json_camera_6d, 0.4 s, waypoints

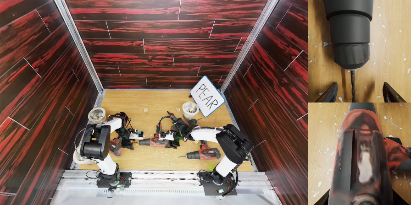R 83 273 894, -63 50 59, -3 -78 63, 68. L -146 288 895, 39 73 56, -2 61 -79, 66. Camera 897, -1 -63 -78
{"right": {"position": [0.083, 0.273, 0.894], "rotation": [-0.773, -0.381, -0.507, -0.029, -0.778, 0.628], "gripper": 0.068}, "left": {"position": [-0.146, 0.288, 0.895], "rotation": [0.922, -0.295, -0.251, -0.019, 0.612, -0.790], "gripper": 0.066}}

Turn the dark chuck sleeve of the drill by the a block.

{"right": {"position": [0.083, 0.273, 0.894], "rotation": [-0.773, -0.381, -0.507, -0.029, -0.778, 0.628], "gripper": 0.027}, "left": {"position": [-0.145, 0.288, 0.895], "rotation": [0.918, -0.304, -0.254, -0.018, 0.609, -0.793], "gripper": 0.067}}
